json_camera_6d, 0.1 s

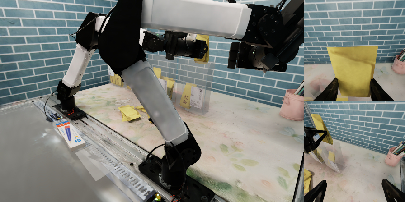R 284 -121 522, 22 -12 97, 97 10 -21, 92. L 197 -215 732, 69 -19 70, 72 29 -63, 52. Camera 377, 0 -92 -39
{"right": {"position": [0.284, -0.121, 0.522], "rotation": [0.077, -0.988, -0.135, 0.973, 0.104, -0.205], "gripper": 0.092}, "left": {"position": [0.197, -0.215, 0.732], "rotation": [0.080, -0.938, -0.337, 0.721, 0.287, -0.631], "gripper": 0.052}}

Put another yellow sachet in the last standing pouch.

{"right": {"position": [0.284, -0.120, 0.522], "rotation": [0.079, -0.988, -0.135, 0.973, 0.105, -0.204], "gripper": 0.092}, "left": {"position": [0.199, -0.211, 0.734], "rotation": [0.037, -0.945, -0.324, 0.738, 0.244, -0.629], "gripper": 0.039}}
